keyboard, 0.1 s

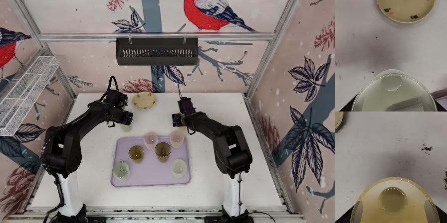R 85 809 612, -7 78 62, 99 0 12, 83. L -237 787 599, 12 88 46, 97 0 -24, 77. Camera 881, 0 77 64, 100 0 0

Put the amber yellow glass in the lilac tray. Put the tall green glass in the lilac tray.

R> r10 x38 L> r4 x32
